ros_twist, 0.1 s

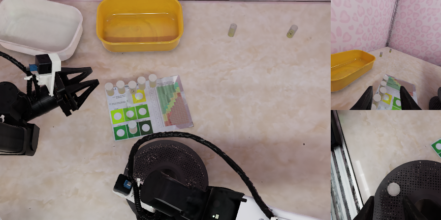R 125 25 104, 18 56 -81, 94 -35 -3, 43. L 405 152 149, 48 -88 3, -86 -46 23, 41. Camera 20 -6 877, 38 -2 -92, -1 -100 2

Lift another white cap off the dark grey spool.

right_twist: {linear: {x: 0.000, y: 0.000, z: 0.000}, angular: {x: 0.00, y: 0.00, z: 0.00}}
right_gripper: {position: 0.042}
left_twist: {linear: {x: 0.000, y: 0.000, z: 0.000}, angular: {x: 0.00, y: 0.00, z: 0.00}}
left_gripper: {position: 0.042}
